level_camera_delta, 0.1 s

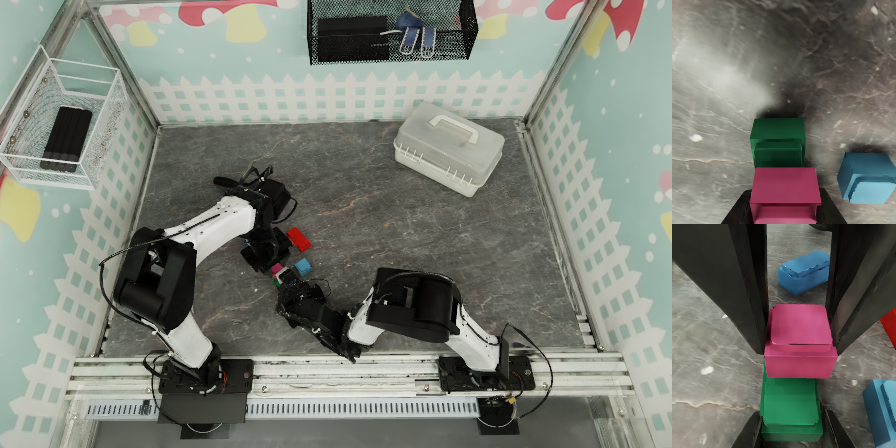R -138 935 368, -60 36 72, 76 -2 65, 30. L -162 896 403, 9 99 -10, 77 -1 64, 31. Camera 948, -2 86 50, 100 2 0

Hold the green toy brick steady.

R500500500500500500470 L500504494498500501469
